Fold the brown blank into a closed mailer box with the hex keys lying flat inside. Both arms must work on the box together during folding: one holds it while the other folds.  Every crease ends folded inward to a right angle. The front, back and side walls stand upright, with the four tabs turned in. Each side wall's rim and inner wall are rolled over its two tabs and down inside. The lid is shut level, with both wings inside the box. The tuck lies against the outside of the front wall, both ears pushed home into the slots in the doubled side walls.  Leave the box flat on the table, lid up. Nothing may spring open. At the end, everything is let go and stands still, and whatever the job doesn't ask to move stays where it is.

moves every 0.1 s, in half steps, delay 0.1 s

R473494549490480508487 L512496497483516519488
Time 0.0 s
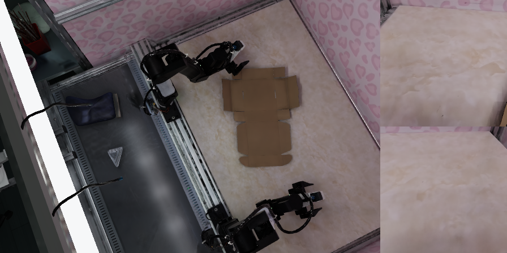C578 R629829249592535520524493403093 L559825401577536552556500417092

R447488601478460519487 L523492493468534536488
R426476642471442524480 L533480491453548549481
R422470651468438527487 L531486481447556557486
R415492644461438533480 L516520459437564570480
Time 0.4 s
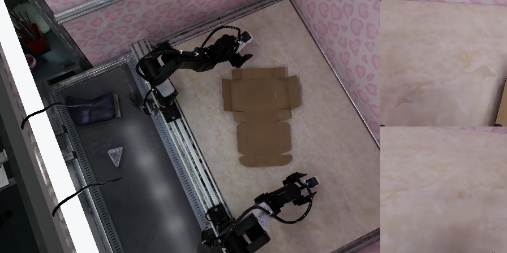C578 R621823268582543538547487412067 L566816406578552535544495410068

R407510638454436538487 L503548444431566579487
R401514635452436538480 L491552439430566582481
R402516633452434538487 L485534436429566580487
R398518632451434539480 L480516438430564576481
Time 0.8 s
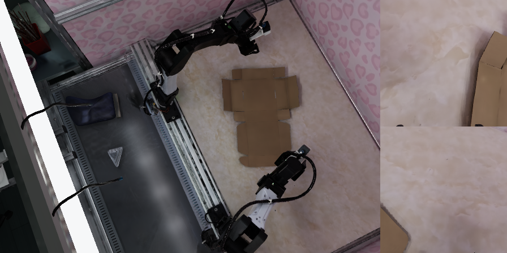C578 R609819294559561552575482436041 L575819405558581495520480404044

R397516629451434539487 L475506438428564575487
R394510626452432538481 L456506438443546558493
R391508624453430536487 L440504438458528540500
R389508619452430538484 L433498439470516528500
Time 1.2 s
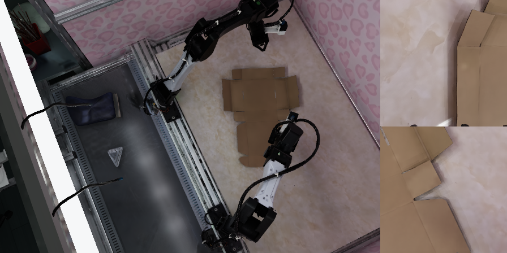C578 R597817320530579554594485469016 L577821402531589466505462408031

R386508615452430538490 L457486459480508515500
R406514567459446532491 L477486474486504507500
R426522519466462526500 L484486482490504502500
R448526474471478520500 L491488487493502501500
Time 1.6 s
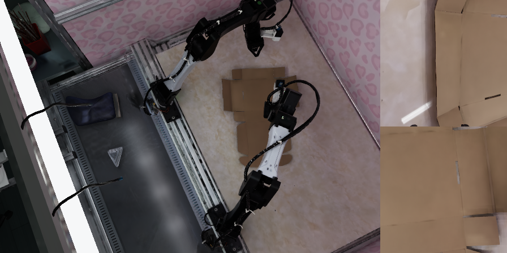C578 R586816340506588546600495498000 L572821398524588459505456410031

R468514474481488513500 L496490494
R480510482490492508500 L498490499
R484508491493494506500 L501494503
R489506495496496505500
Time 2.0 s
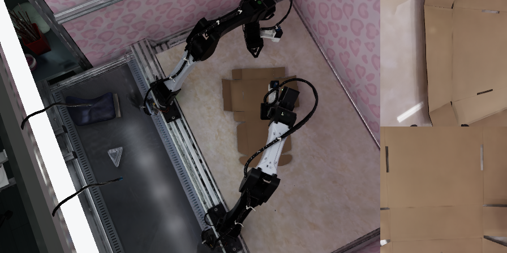C578 R583817337501591541600498502000 L572819397524587457504454411031

R489506495498496505500
R492504499498496505500
R496504500
R497502501
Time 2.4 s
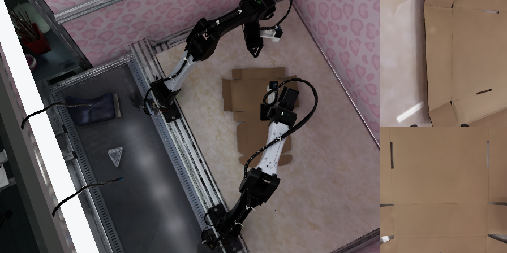C578 R582818337499592539600500504000 L572819397524587457505454411031

hold
hold
hold
hold
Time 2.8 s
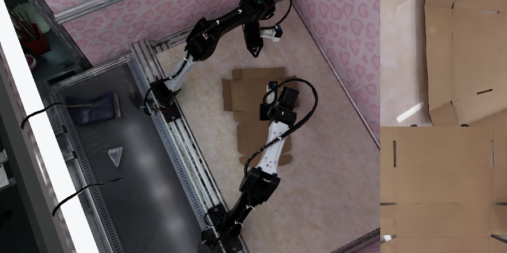C578 R582818337498592539600501504000 L572819397524587457505454411031

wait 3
R499530511503500499500 L504530495
R499558522507500499500 L507560490
R498584528509500500500 L506586481
R498568523506500501500 L507564484
R498564534512500499500 L516554490504498495500
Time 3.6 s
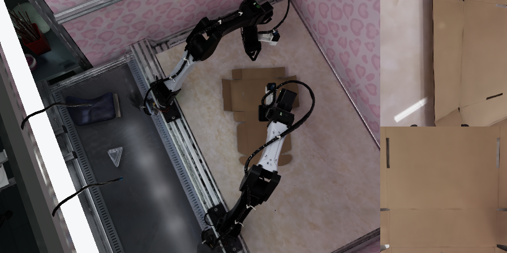C578 R582828338497592539600501504000 L571830396522587455507453412031

R497564540516500499500 L521552488505500494500
R493578541516500499500 L516568479
R493564534511500501500 L514550480
R494556532511502501500 L511538485
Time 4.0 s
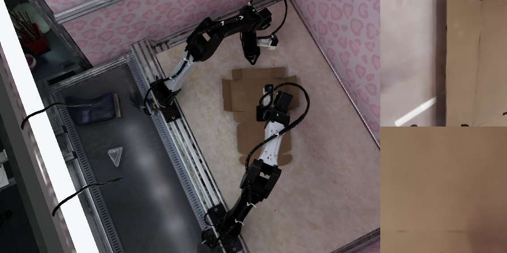C578 R582839342497590543600501505000 L572837395525587457506454411031

R495546531511502501500 L508532488
R494544528509502500500 L502536486
R492548523 L499538482
R489536515 L499538482
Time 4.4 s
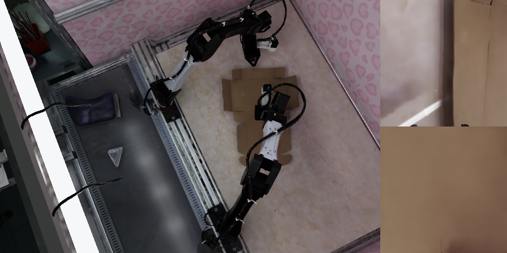C578 R582845346498589546600500505000 L574840395527587459505456411031

R490522508 L498540479
R490516502 L499536460
R489516499 L500530438498500505500
R490516498 L500522443498500505500
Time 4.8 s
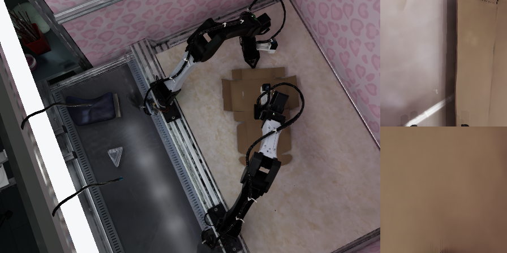C578 R582846347498588547600499505000 L573844392525587458506455411031

R490516498 L504494452504500502484
R500500500500500500500 L500500500500500500500
R500500500 L500500500500500500507
L504496511501500498515
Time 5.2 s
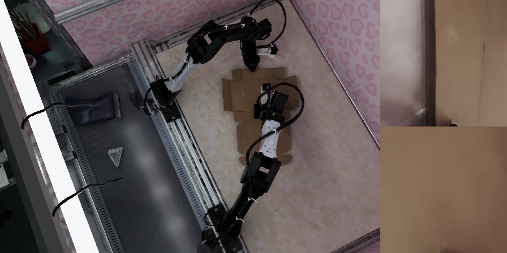C578 R582846348498587549600499505000 L574843390526587458505455411022

L500504504500500500509
L495510496
L495510496
L495510496
L495510496
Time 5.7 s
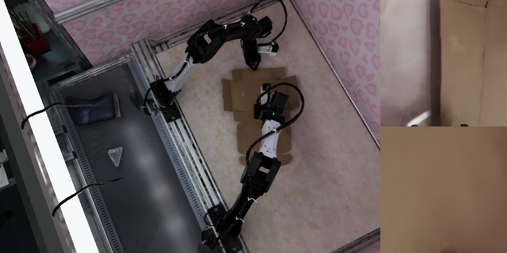C578 R582846348498588548600499505000 L575842392527587459506456410030

L495510496
L495510496
L495510496
L495508496
R495508496 L492510494496502505496
R491516491499502502500 L489510491495502506500
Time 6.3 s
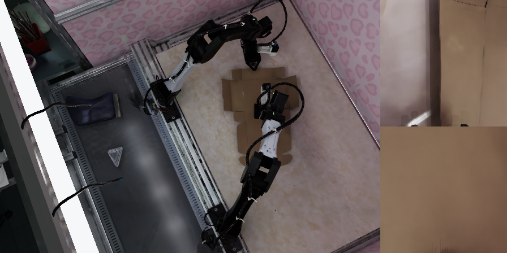C578 R582846348498588548600499505000 L575842392527587459505456410029

R491516491 L490510478494502508500
R491516491 L492506465495502506500
R490516489 L495498454500502504490
R491516487 L498490451505500504490
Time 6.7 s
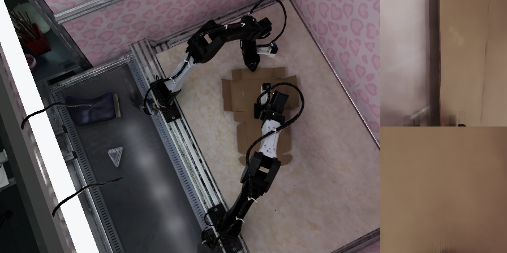C578 R582846348498587549600499505000 L573845389524587457506454411022

R491516487 L506480457508500501495
R491516487 L507476466524498500500
R491516487 L507476466530498501500
R491516487 L506478468528500502500
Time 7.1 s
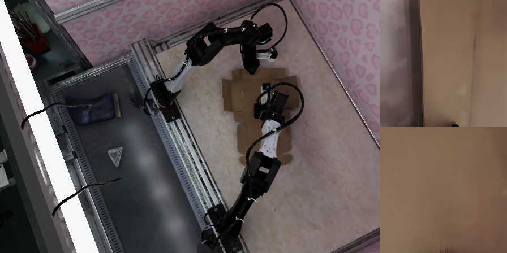C578 R582846348498587549600499505000 L573844385523591465506463407018

R491516487 L506480472532498502495
R491516487 L507480490544496500495
R491514487495502502500 L505476502538494498500
R500500500500500500500 L500500500500500500500
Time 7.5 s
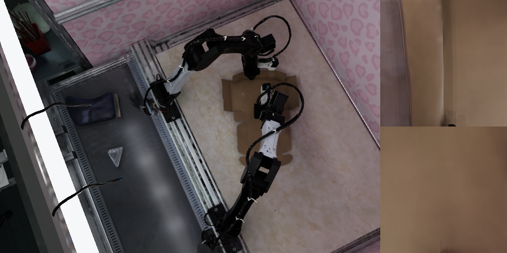C578 R582846348499587550600499505000 L572844379518596477504476403013

L500500500500500500500
hold
L505496498
L504496502
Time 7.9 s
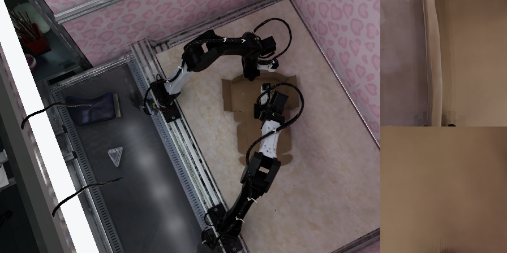C578 R582846348499587550600499505000 L571845379518596476504475403013

L504496502
L504496500
L503496499
L502496501
L502496501
L502496501
L506486501512498497500
L510476502524496496500
L511466505532496493500
L515456511538494489500
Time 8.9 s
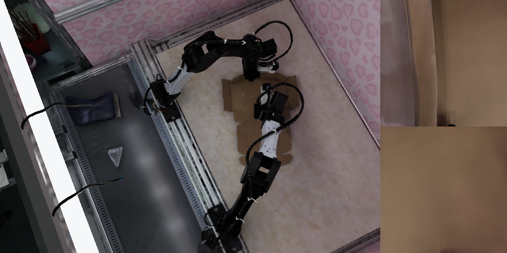C578 R582846348499587550600499505000 L572844378516597484503483401013

L517458516534492489500
L517464516526492490500
L511476514517494492500
L508484512510494493500
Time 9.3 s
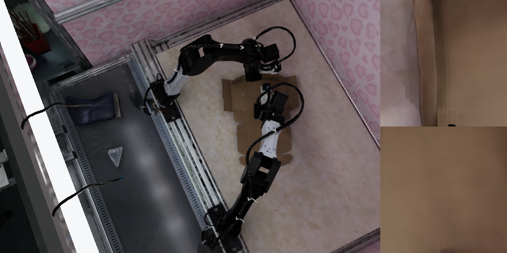C578 R582846348498587550600499505000 L573840379519598497504496400013

L507484510507496494500
L506484507505496494500
L506484507503498493500
L506484505503498493500
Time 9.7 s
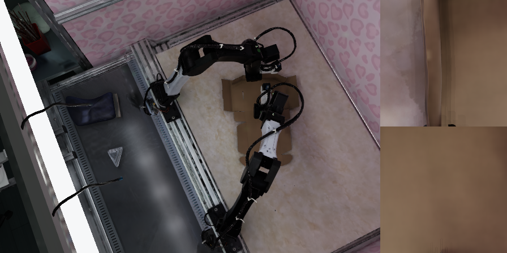C578 R582846348498587550600499505000 L573840379519598499505498400013

L506484505502498495500
L505490504
L503498503
L502500501
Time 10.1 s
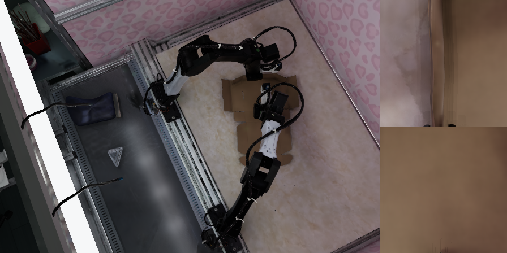C578 R582846348498587550600499505000 L574839380522598500506499400013

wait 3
R496468474497500501500
R494434447492500503500
R495390419492502503500 L502500501500500500495
R502346404 L502500501500500500495
R510338406506518505514
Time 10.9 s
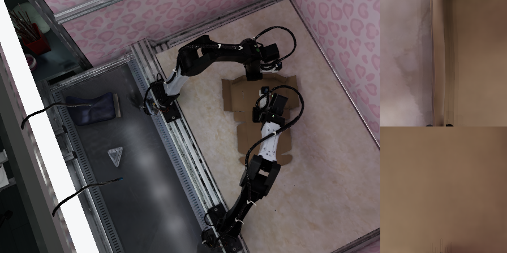C578 R579839339496590543600502505000 L574839380522598500506499400007

R518358403512534512506
R515412399511558525505
R510454401508574536500
R508468409510586542507 L500500500500500500494
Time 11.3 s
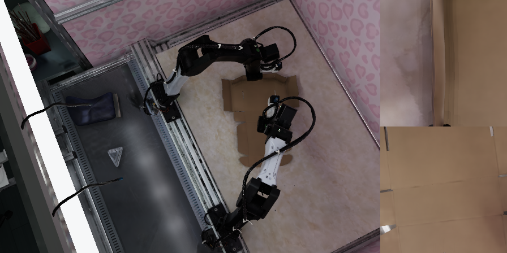C578 R580825322498590544598510483006 L574839380522598500506499400007

R514460421515592540505 L500500500500500500494
R520448428520596538507 L487496461500478500500
R523444429523598537505 L472494421500456500500
R522446429523600537507 L458494384498436499500
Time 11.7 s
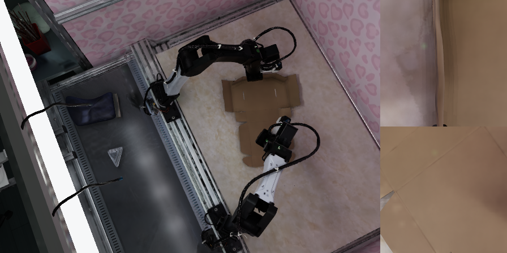C578 R581825306501590544577528442015 L573839376521598503513500401002

R521452426521600536500 L452494375499424497499
R519456425518598537506 L453496386499414497499
R520458423518598537500 L452500397501408498499
R519462421516598538507 L448504402503404499499
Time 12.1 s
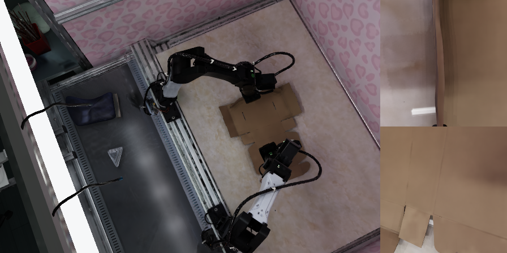C578 R582822292506588546535541416023 L567837352521598508542499409002

R513468414515598540505 L441506403504404502499
R510472425513584534505 L436506405503402503499
R508476440511568529500 L437504407505402504499
R506478468508544517500 L441506407506402505499
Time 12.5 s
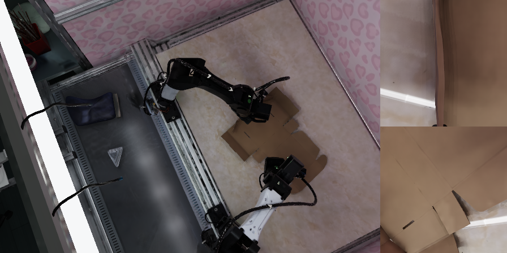C578 R583820280511588546488547412030 L560836331517597514574496433002

R503482484507526510500 L441516407508402506499
R503484493505514502500 L446520440509420509499
R505482494505508498500 L453518472511436509499
R504482495506506496500 L463514505511456509499
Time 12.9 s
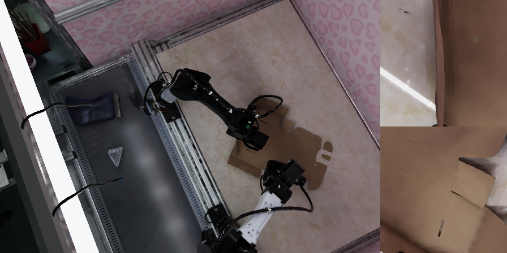C578 R583820279510589545478546414030 L555837314513598517593495463002

R506482496506504496500 L471512520513472510499
R506484496506504496500 L475512522513484510499
R505488498 L479512521513492510499
R503494499 L481514522513496510499
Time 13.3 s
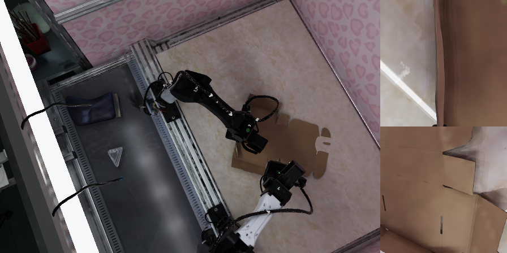C578 R584818278512588546476548415030 L554836314510598518596495474002

L482514520513498510499
L483512519511498509499
L487506514507500508499
L493502510505500504499
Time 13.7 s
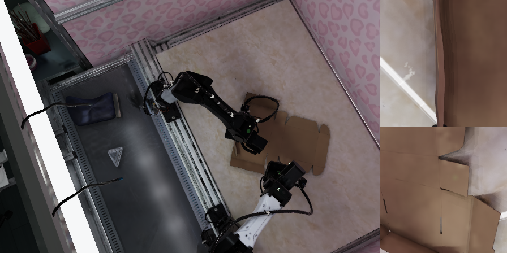C578 R584818278512588547476548416030 L552838316507597522597499475002

L496500505
hold
hold
hold
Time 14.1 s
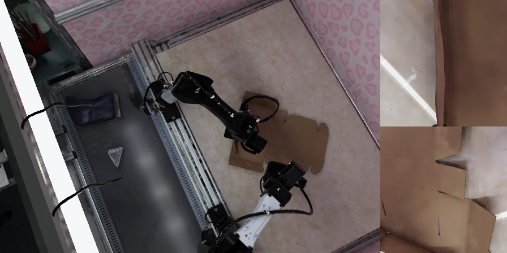C578 R584818278512588547476548416030 L552838317506597524597500475002

hold
R507528508
R514556513
R519580515500498500500
R520564518
R523558522
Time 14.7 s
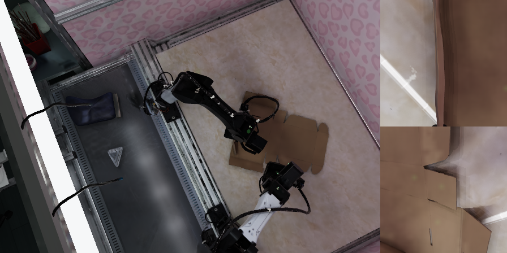C578 R584828278510589545475546415030 L552838317506597524597500475002

R526552525505496494500
R522558523502494495500
R520556520502496496500
R518536519502496495500
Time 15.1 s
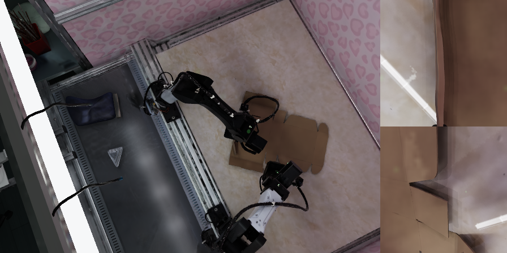C578 R587837280511588546476547415030 L552838317506597524597500475002

R515528516502496495500
R511526514502496496500
R507530510
R504532506
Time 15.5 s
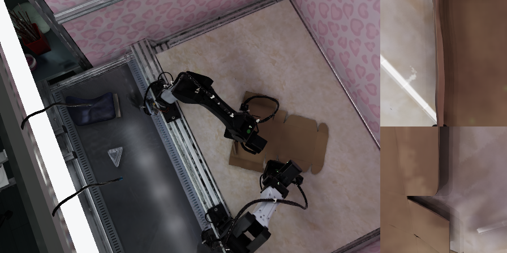C578 R588840282512587547477549416030 L552838317506597524597500475002

R502524505
R502524505
R502524505
R500528504
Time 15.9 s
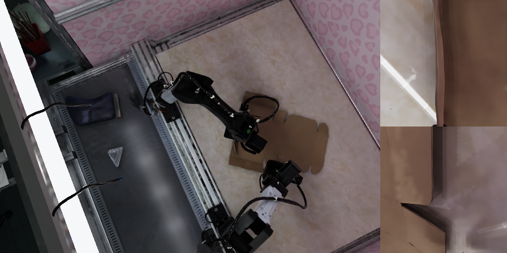C578 R589842282512587547477549416030 L552838317506597524597500475002

R498524504
R499518502
R499514502
R499512502
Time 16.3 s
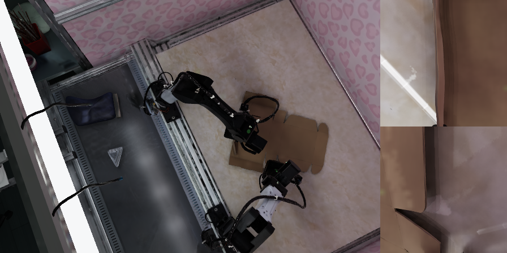C578 R589844282513587548477549416030 L552838317506597524597500475002

R497514501
R497514501
R497512501
R497506501
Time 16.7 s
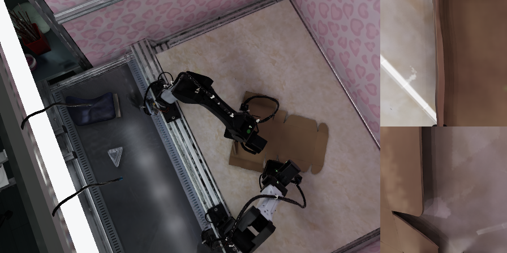C578 R589845282512587547478549416030 L552838317506597524597500475002

R498506499
R497506497
R497506497
R498502504
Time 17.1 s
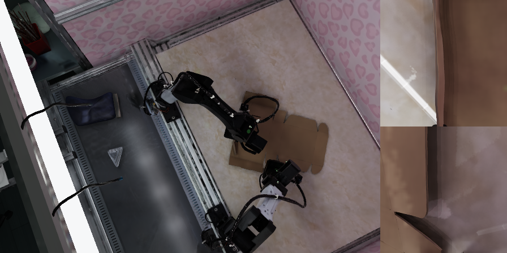C578 R589845283512587548478549416030 L552838317506597524597500475002

R501500512
R507492532
R511486549
R509468552
R513452548
